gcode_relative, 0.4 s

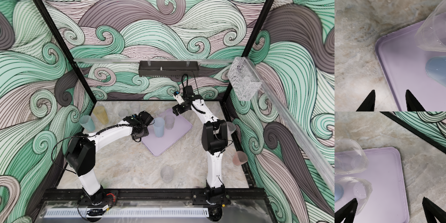R 518 -155 150, 47 29 -83, 57 -82 3, 96. L 340 107 108, 41 11 -91, 35 -94 4, 40. Camera -130 -64 879, 65 0 -76, 0 -100 0

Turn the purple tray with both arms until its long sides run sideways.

T1 G91 G1 X22.6 Y-21.8 Z-30.1 A-0.4 B0.3 C1.7 S96.8
T2 G91 G1 X-10.8 Y-13.5 Z-8.1 A-0.6 B1.3 C8.9 S39.7
